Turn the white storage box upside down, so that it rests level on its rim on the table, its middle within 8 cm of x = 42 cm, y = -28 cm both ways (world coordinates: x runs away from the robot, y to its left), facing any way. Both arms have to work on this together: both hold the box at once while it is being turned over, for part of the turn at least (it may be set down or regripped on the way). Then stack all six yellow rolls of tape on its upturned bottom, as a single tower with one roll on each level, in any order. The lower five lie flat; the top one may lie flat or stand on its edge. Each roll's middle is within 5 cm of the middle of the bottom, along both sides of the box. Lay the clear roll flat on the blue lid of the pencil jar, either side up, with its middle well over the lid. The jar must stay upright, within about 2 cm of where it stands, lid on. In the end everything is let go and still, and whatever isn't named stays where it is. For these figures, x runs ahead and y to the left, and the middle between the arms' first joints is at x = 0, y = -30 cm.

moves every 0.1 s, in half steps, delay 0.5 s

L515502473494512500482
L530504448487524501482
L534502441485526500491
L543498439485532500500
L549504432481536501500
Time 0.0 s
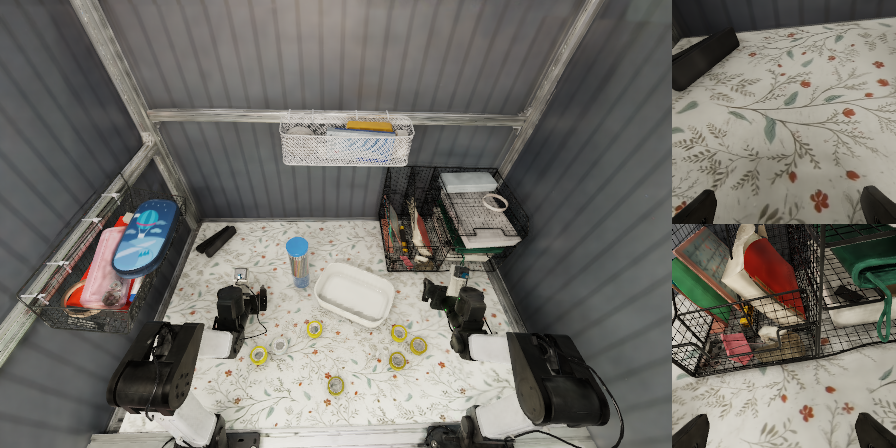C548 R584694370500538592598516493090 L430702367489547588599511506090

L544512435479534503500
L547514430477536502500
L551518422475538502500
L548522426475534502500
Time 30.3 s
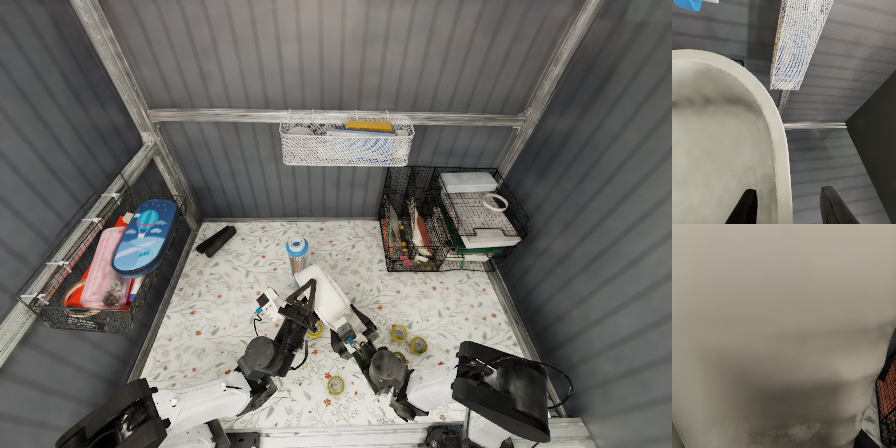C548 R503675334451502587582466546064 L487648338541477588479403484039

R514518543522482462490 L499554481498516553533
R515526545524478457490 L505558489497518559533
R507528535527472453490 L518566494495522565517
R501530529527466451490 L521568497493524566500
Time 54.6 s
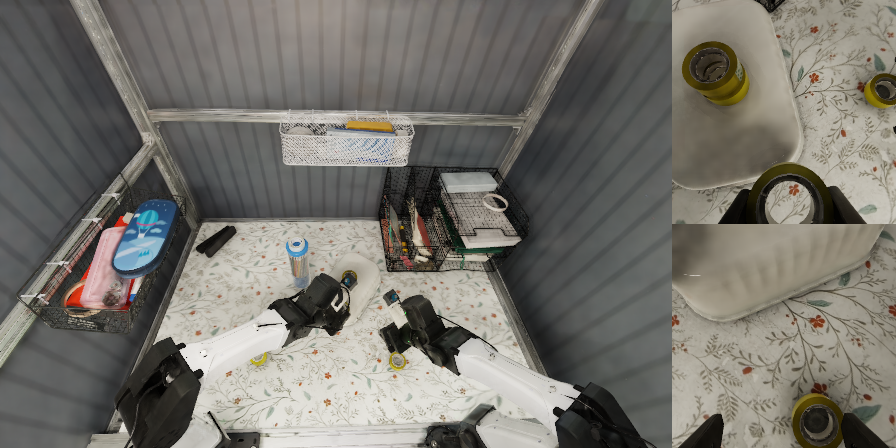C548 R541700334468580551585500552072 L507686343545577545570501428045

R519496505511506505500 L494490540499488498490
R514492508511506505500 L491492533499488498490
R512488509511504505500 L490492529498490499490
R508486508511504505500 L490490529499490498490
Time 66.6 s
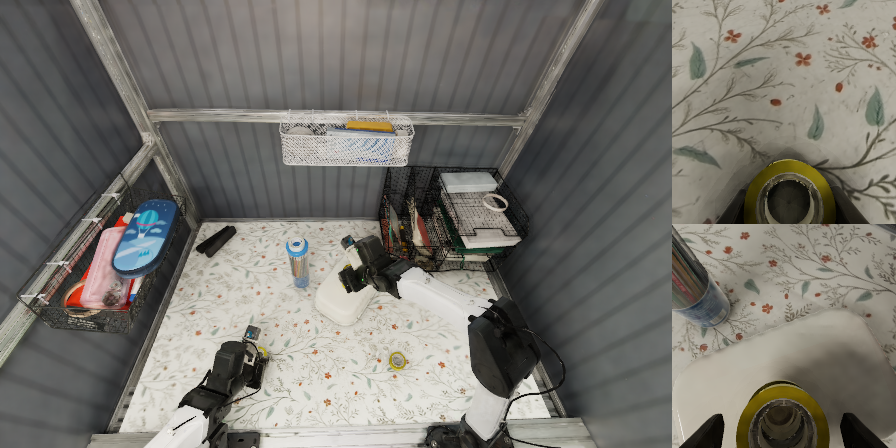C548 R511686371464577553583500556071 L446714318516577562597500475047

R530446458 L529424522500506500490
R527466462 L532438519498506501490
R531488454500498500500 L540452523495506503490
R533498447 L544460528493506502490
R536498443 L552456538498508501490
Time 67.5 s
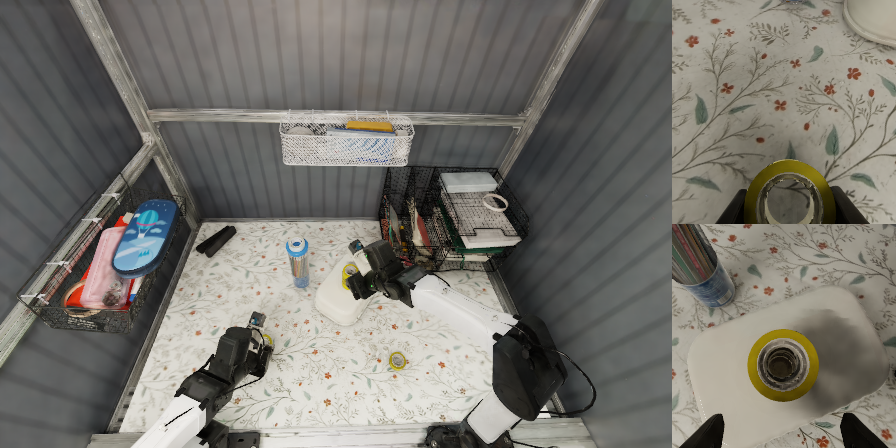C548 R518683362465578551583500556071 L453702323520576561596499471047

R531502444511494507500 L568452557506510500490
R529504446509494506500 L568452555507510498490
R529504444509494504500 L568454555507512498490
R526502447509492504500 L568454555504512499490
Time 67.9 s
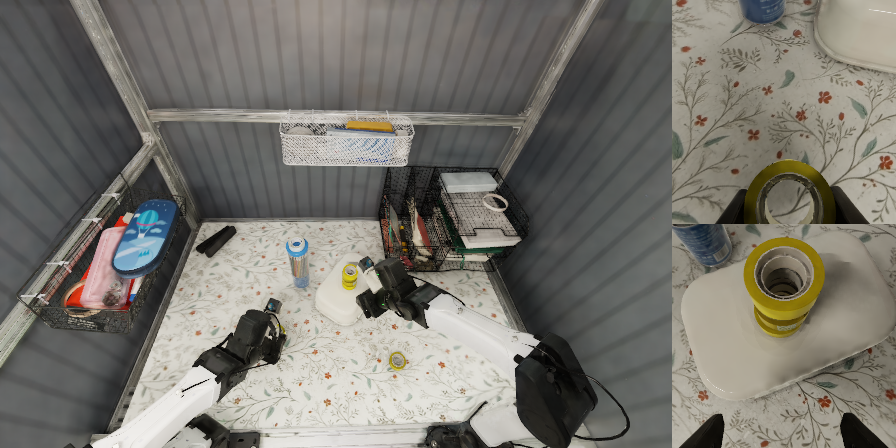C548 R525688351466580550583500556071 L462697329522579557594499465047

R527506445509492504500 L571454554504512499490
R529508446509492504500 L572456550502514499490
R529512444507492504500 L571462545502516501490
R527512443507492504500 L569466543499516502490
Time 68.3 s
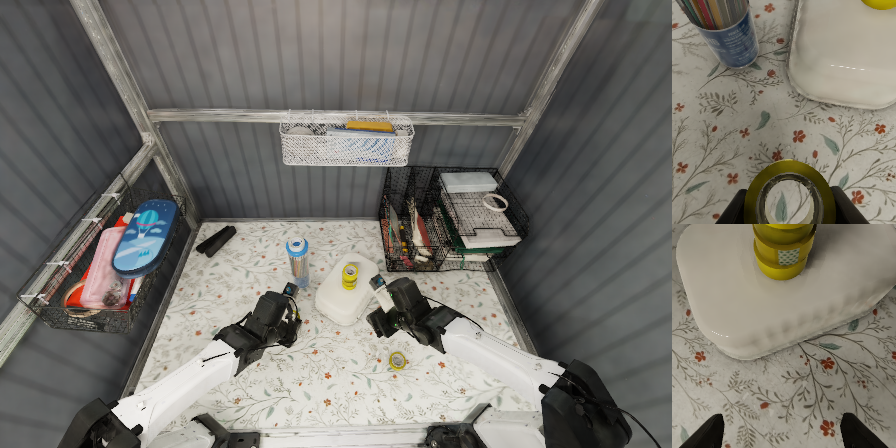C548 R532693341465580550582500557071 L472692337526579556591499459047

R528514441507492504500 L572466542499518502490
R530516442505492503500 L573466538499520502490
R529518444504492501500 L568468534499518502490
R521512460502494501500 L551478520499516504490
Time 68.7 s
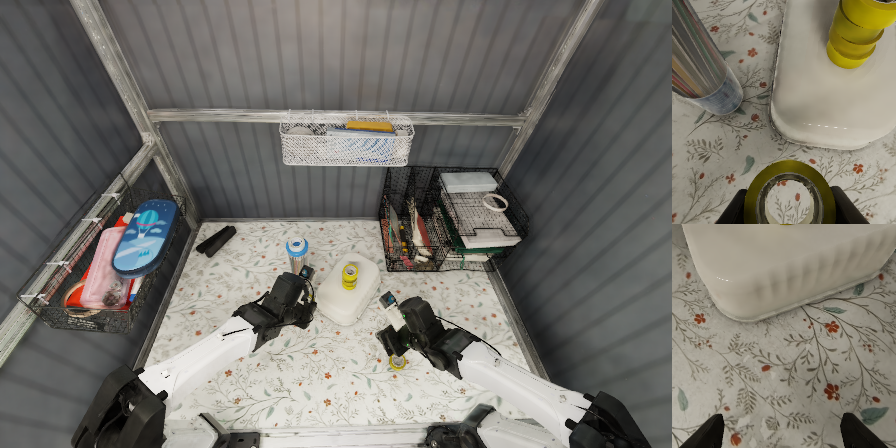C548 R538697331464579550582500557071 L482685347529577557590499456047

R518514463501494498500 L544484514497514503490
R517514465499494498500 L539488510497514503490
R518514463499494498500 L540486513497514503490
R517512467 L539486510499512502490
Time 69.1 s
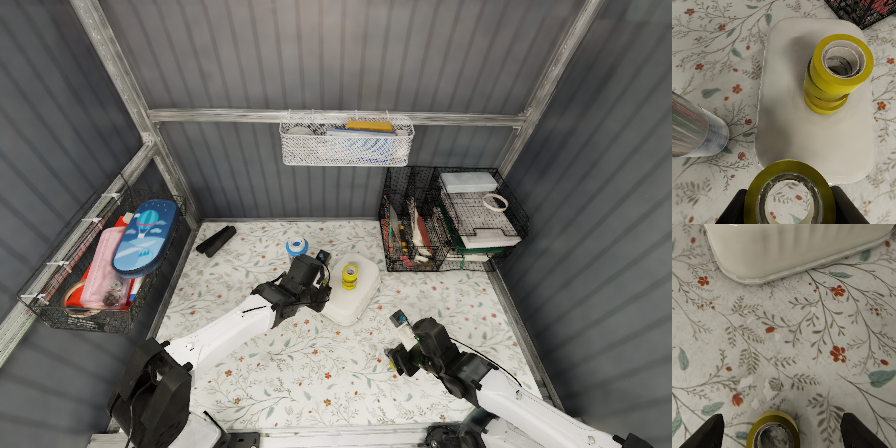C548 R543701321462577552581500559071 L492680356533577555587499450047

R514512471499494498500 L533488507499512502490
R513510474 L530490504499510502490
R510508478 L528492505498510501490
R510510478 L528490505499510502490
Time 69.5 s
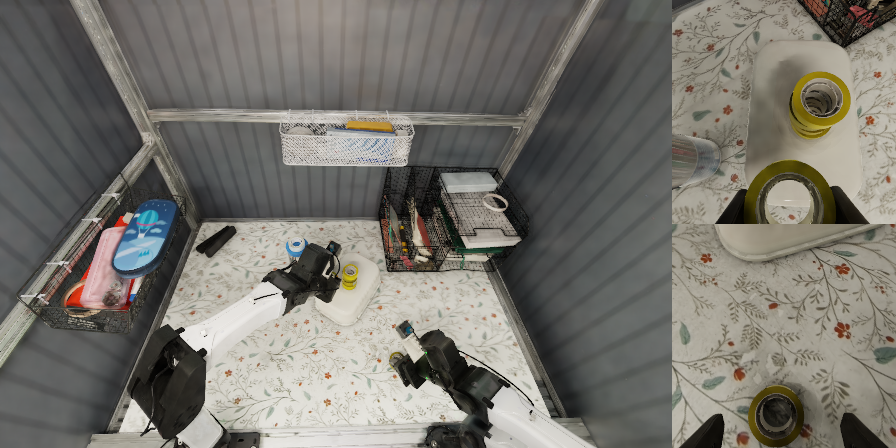C548 R546703316461576552580500560071 L498677360535577554585499447047

R510508478 L528490503499510502490
R509508480 L527492501499510502490
R506504485 L521494497499508502490
R505504489 L518496496499508502490
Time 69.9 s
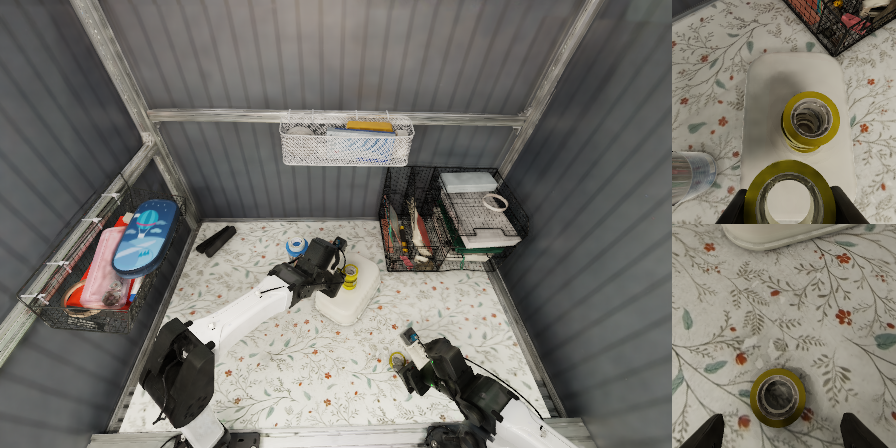C548 R548704313460575553580500560071 L501676362536577553583499445047

R504502493 L514498495499508502490
R502500494 L516496496499506502490
R502498494 L516496496499506502490
R501498496 L515496498500506500490
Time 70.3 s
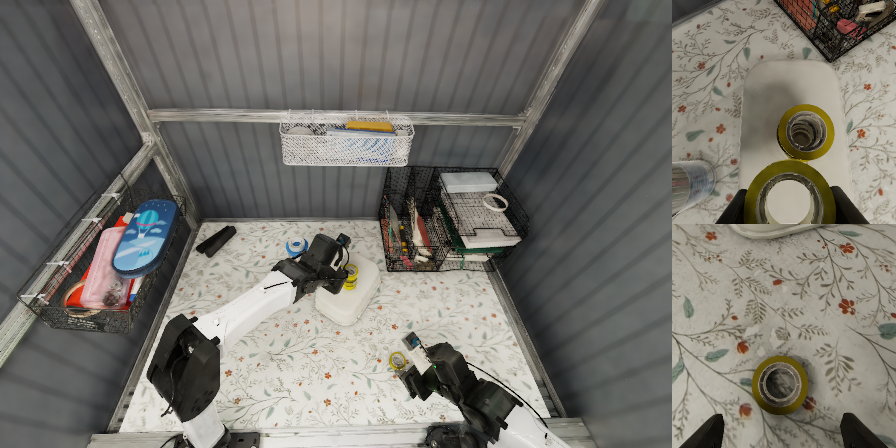C548 R549705311460575552579500561072 L504674364537577552583499444047

R501498496 L511498497
L507500498
hold
hold
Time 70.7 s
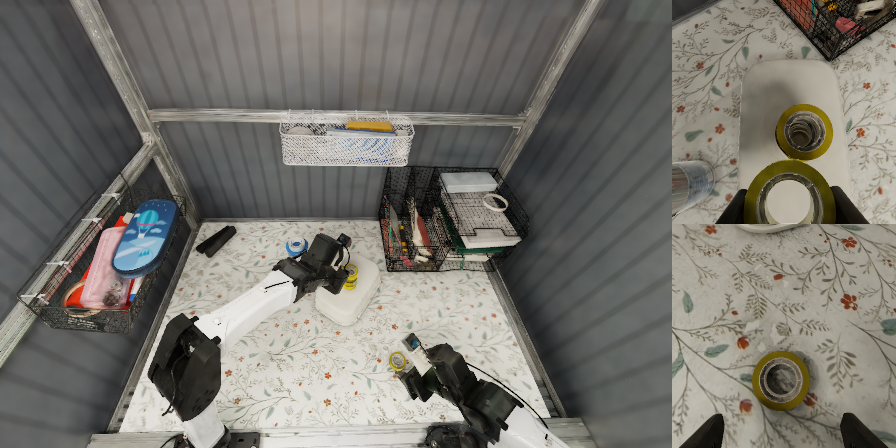C548 R549706310460576552579500561072 L504675364536577552582499443047

hold
hold
hold
R479494525511500507500 L516502519
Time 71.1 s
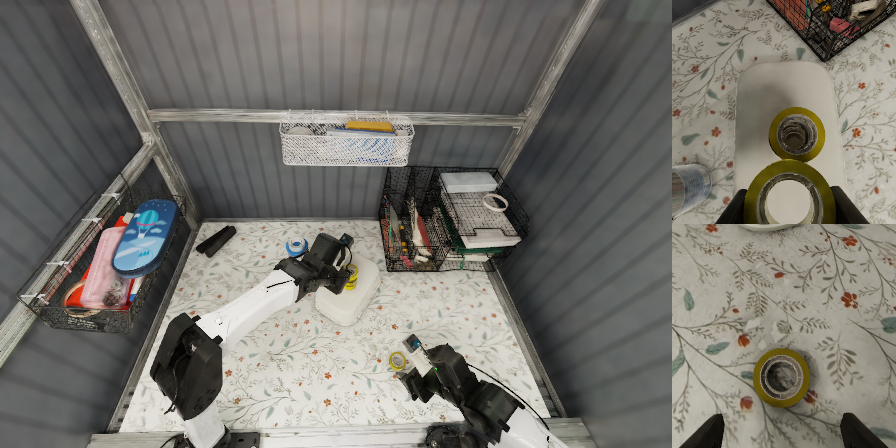C548 R550706310460576551579500561072 L505674364538577551581499441047

R460490550517500515500 L532506535
R460490550517500515500 L531508533
R470502542514500510500 L524516527
R477510531511500507500 L521516524500500500490
R486520523505500503500 L517516523
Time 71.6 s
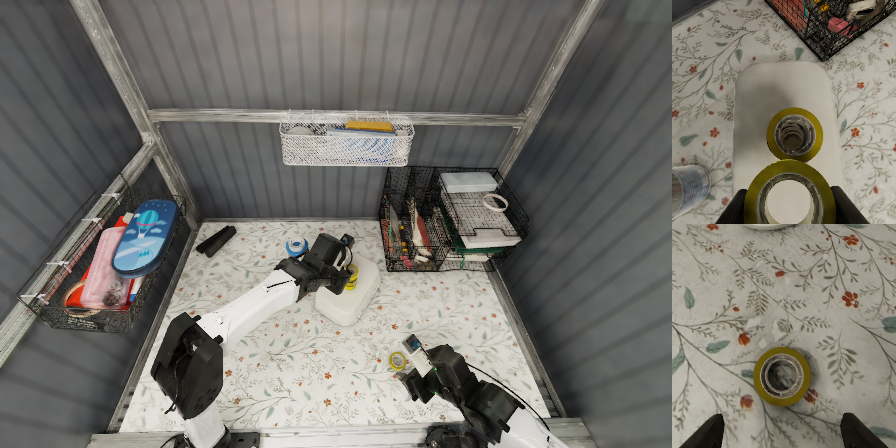C548 R550706310460576551579500562072 L506674364538578551581499441047

R490526516502502501500 L510520515
R492518514 L505520505
R492512514505502503500 L501516502
R495510511503502503500 L500516500500498500490
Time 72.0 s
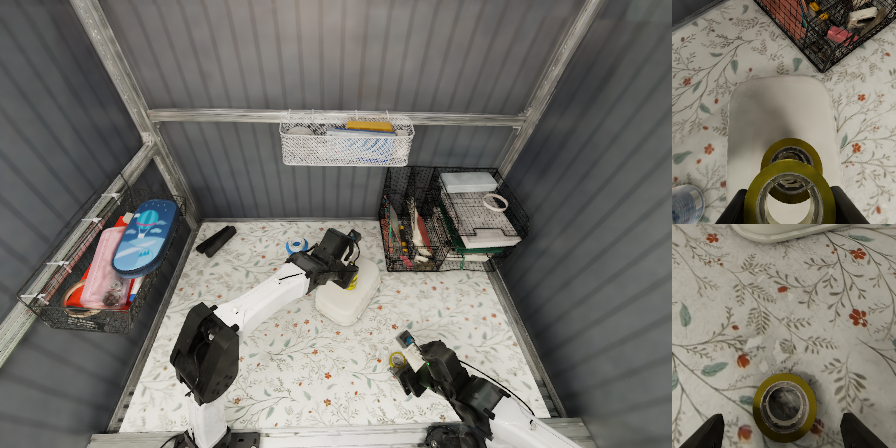C548 R546708314458574553578500562072 L511676369538577550580499440047

R497512510501502502500 L497518497
R500508506502502501494 L497516497499498502526
R501506502500502500494 L497516497499498502526
R503504503500502500489 L497516497499498502522
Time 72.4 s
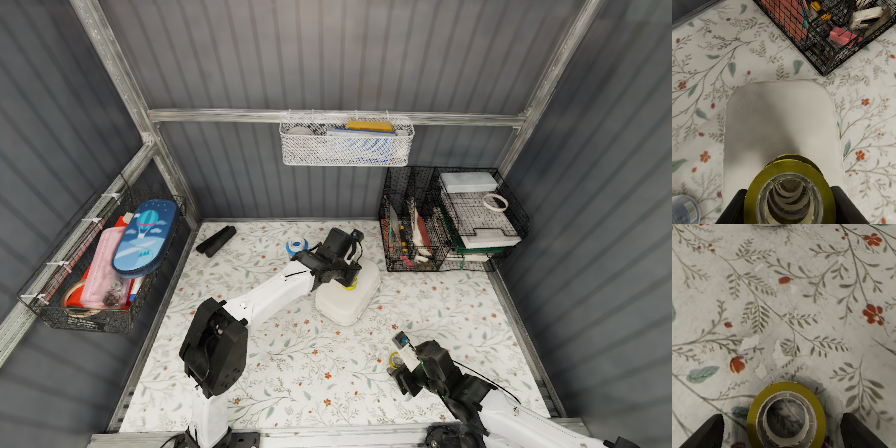C548 R545714314459576551578500563072 L512678371538578550580499440047

R504504501500502500492 L497516497
R506504502 L494516498
R506504502 L494514498
R506504502 L496508499
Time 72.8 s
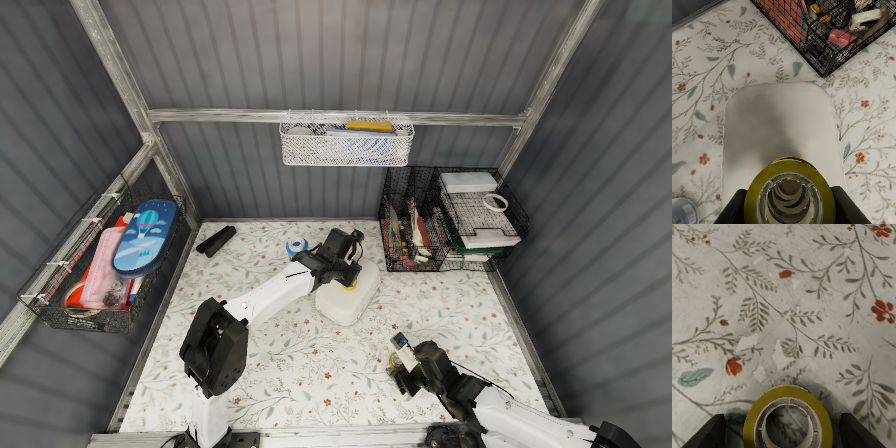C548 R545716314459576550578500563068 L513678371538577551580499440060

R504504501
R504504501500502500460 L493488494
R504504501498502499460 L487478486
R504504501499502498460 L479462476
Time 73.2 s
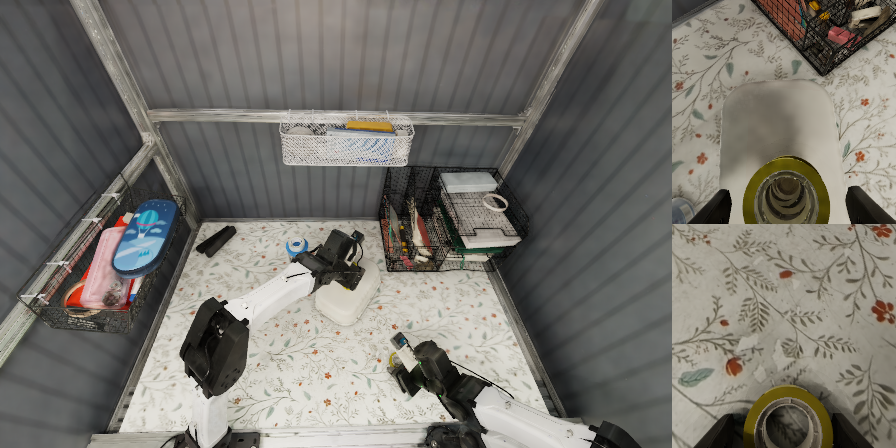C548 R545716314459576550578500563059 L513680371538578550580499440071

R504504501499502498460 L473440468
R502484501501502498460 L474432466
R501464502 L475434469
R495440513 L476456467
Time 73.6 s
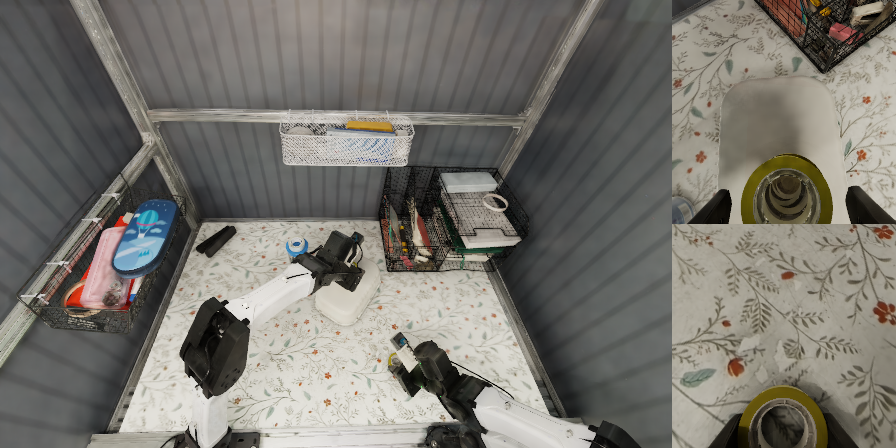C548 R544716314458576550577500563046 L513681370538578550580500440071

R486418531 L474474464
R484430529 L477480469
R483440535499504498490 L477474469
R480450538495504497490 L475470469
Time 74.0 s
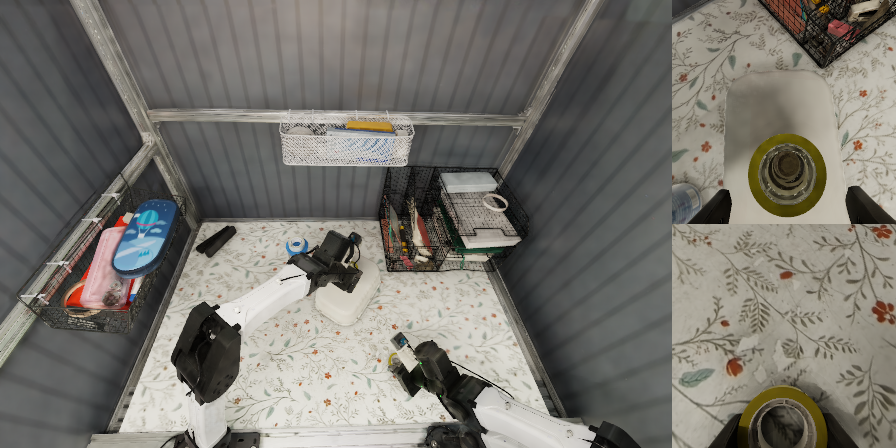C548 R545716314459576550577500563046 L510676368538578550580500440071

R475444547 L474468466
R468438560 L472468464
R465436561502504501490 L471468461
R465436563 L469472459
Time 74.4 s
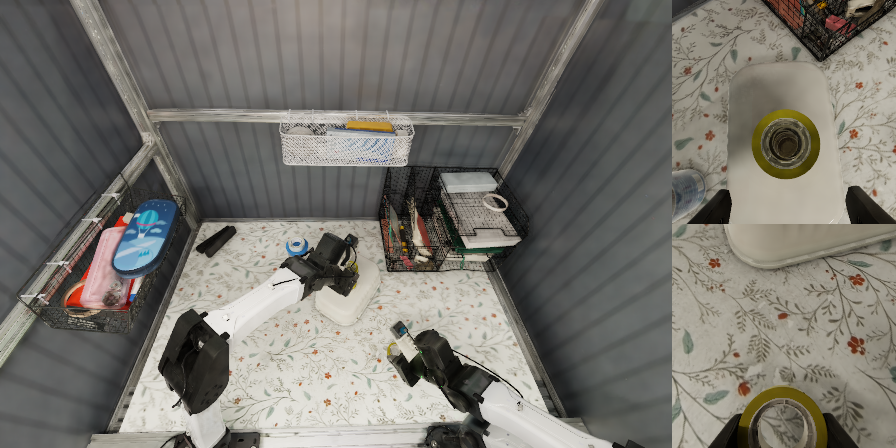C548 R542705318458574552578500563046 L508675364537578550580500440071

R462438565504504501490 L471470459
R464440565 L469470459
R465446563 L472472464
R466444566504506501490 L470472463
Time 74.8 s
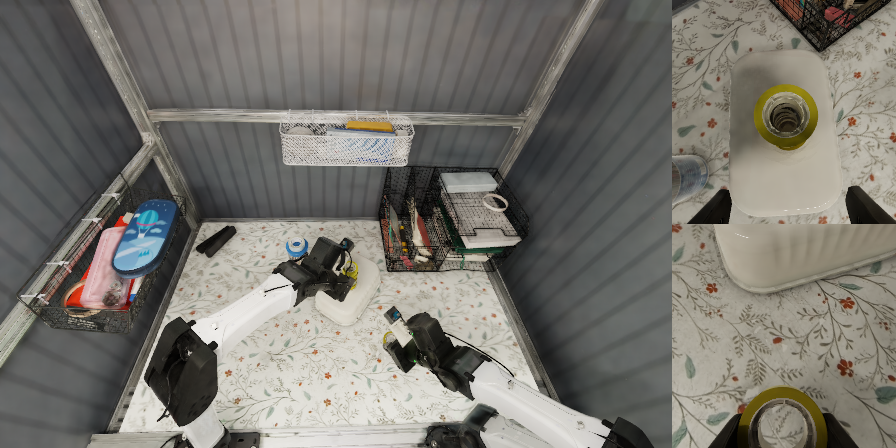C548 R539699325461578550579500561046 L504675359537579549580500440071

R466442568502506501490 L471474461
R467444564 L471476461
R466444568502506501490 L471476461
R469448564502506501490 L471478461
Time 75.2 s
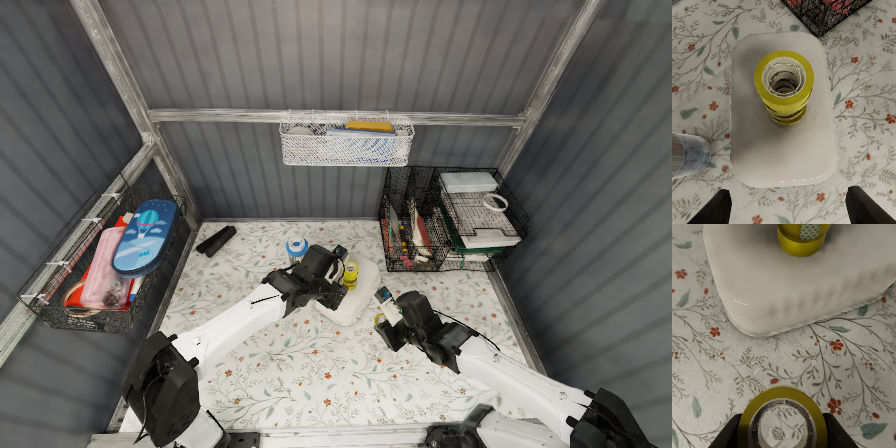C548 R533691335461577550579500561046 L500674353537579549580500440071

R472452561500506500490 L470482463
R481462542 L479484472
R485466535 L480484474
R488472530 L481486476
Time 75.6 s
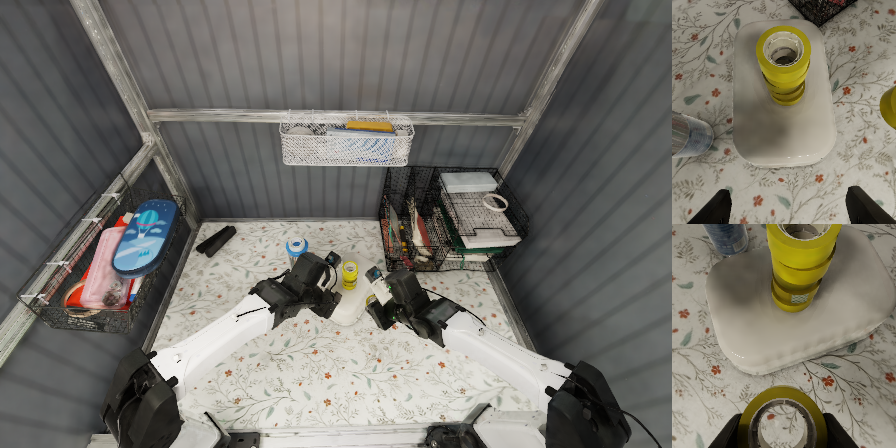C548 R526684345462577551580500560046 L496673347537579549580500440071

R485470533 L480488474
R488472530502506501490 L481486476
R489474526502506501490 L483488479
R492476523502506501490 L484488481
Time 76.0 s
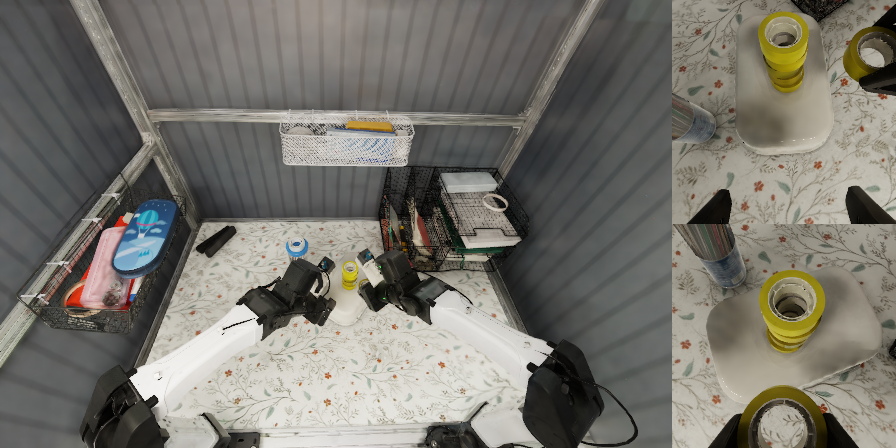C548 R522678354462577552581500559046 L492672343538578550580500440071

R490476522 L486488482
R490476522 L486488482
R490476522501506502490 L486488482
R491478520 L486488484
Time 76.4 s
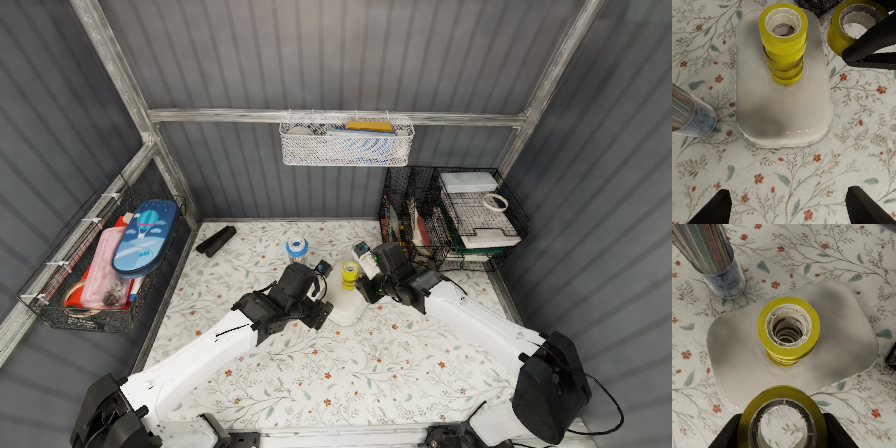C548 R520675357463577552581500559046 L491672341538578550580500440071

R494482515 L489488487
R497484512 L490488489
R497486510 L490490489
R497484512 L490490489
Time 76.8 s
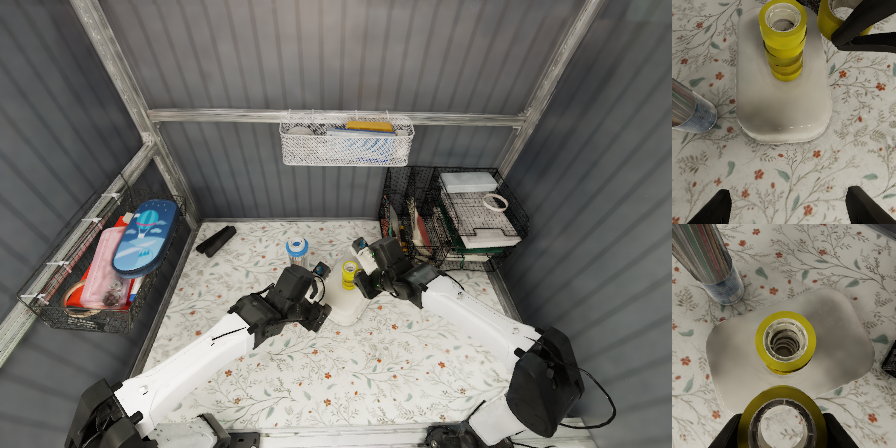C548 R518674360463577552581499558046 L490672339538578550580500440071

R497484512 L490490491
R497486510 L494490492
R498492506 L495494497
hold
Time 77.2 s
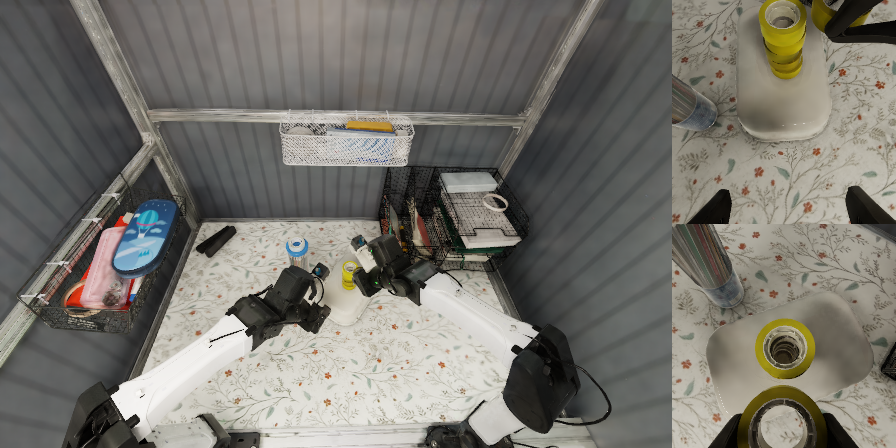C548 R518673360463577552581500558046 L489672339538578550580500440071

hold
hold
hold
hold
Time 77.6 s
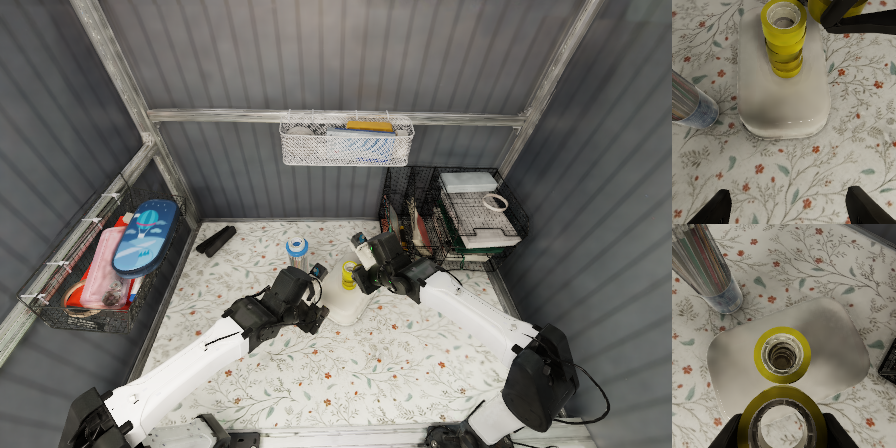C548 R518671362463576553582500557046 L488670337538577551580500440071

hold
R484502523
R467504545
R463512552502498501490
R470518542502498501490
R482520522
R485514517505498503490
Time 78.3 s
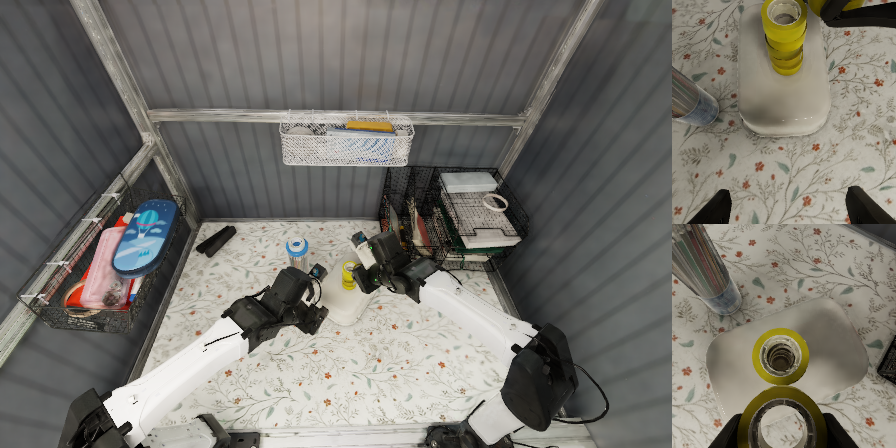C548 R517671362464577553583500556046 L488671337538578550580500440071

R491510510505498503490
R494512507
R498516499
R501520496498498499490
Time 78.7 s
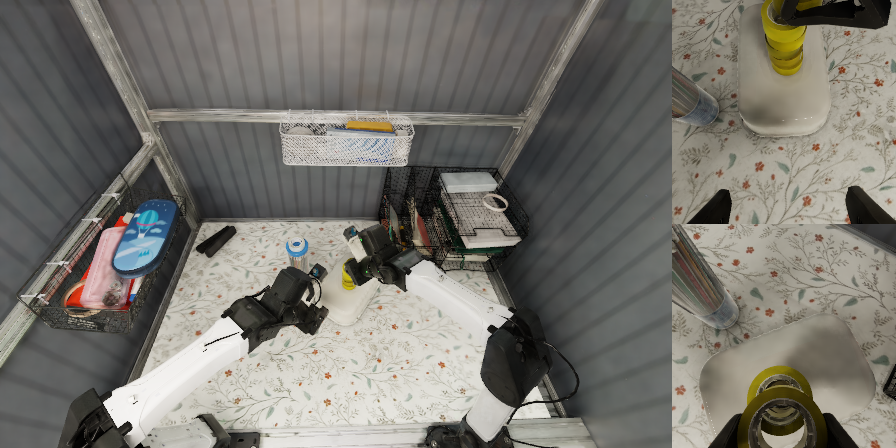C548 R513674369465578552583500556046 L488671337538578550580500440071

R502520494499498498528
R499516496499498498528
R499516496499498498523
R501516496
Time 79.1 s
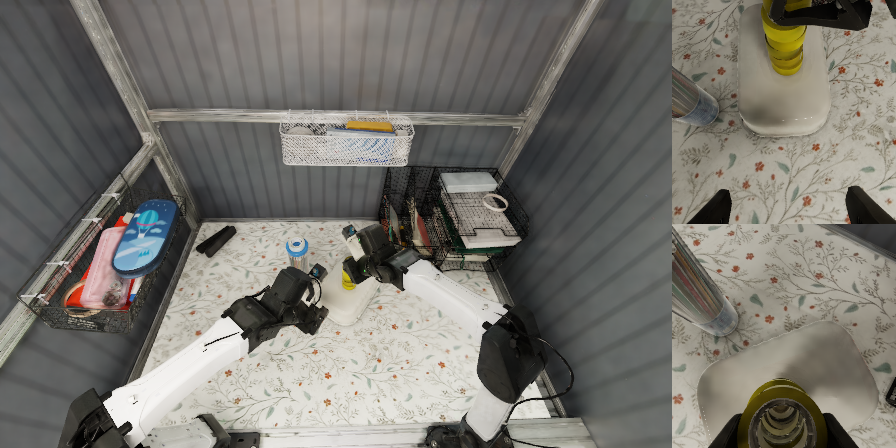C548 R511675371463576554583500556046 L488671337538578550580500440071

R503516497
R503516497
R501512496
R501506498
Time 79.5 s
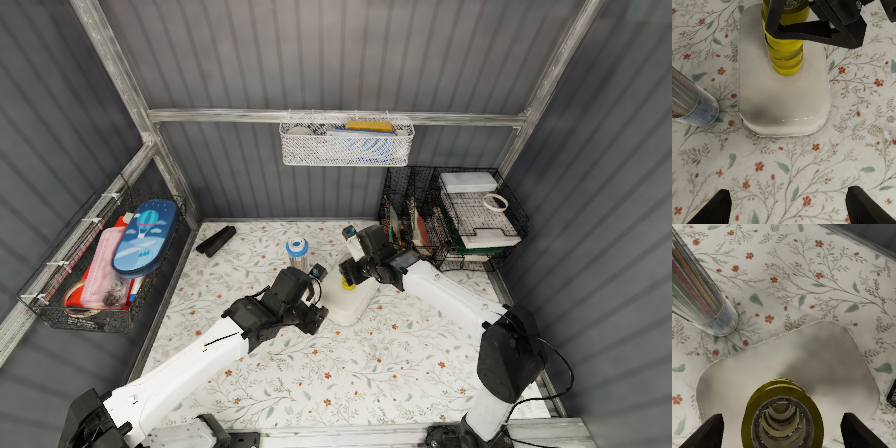C548 R512675371463576554583500556072 L488671337538578550580500440071

R504492493
R510478486
R517462475
R526444465
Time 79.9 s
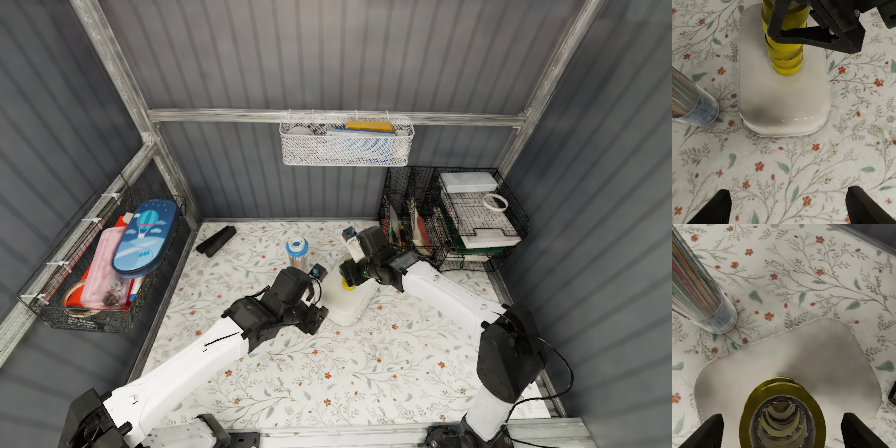C548 R512677370464577553583500556072 L488671337538578550580500440071

R533432455
R536428449
R546430434
R557434418
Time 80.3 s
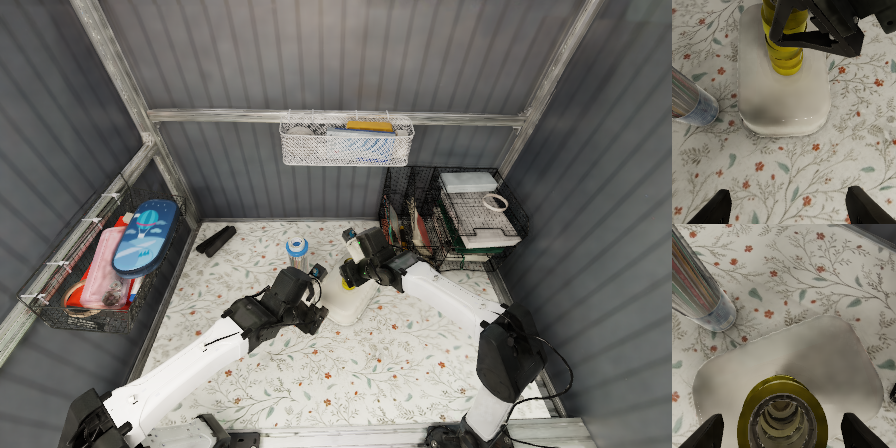C548 R512678370464577553583500556072 L488671337538578550580500440071

R546452434
R530466458
R514486479
R508498484
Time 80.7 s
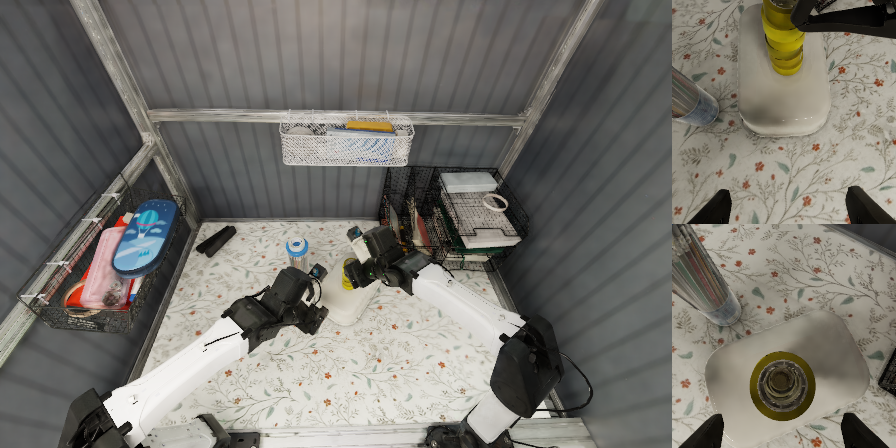C548 R515670365464576554583500556072 L488671337538578550580500440071

R507496487
R507496489
R506494491
R504492493
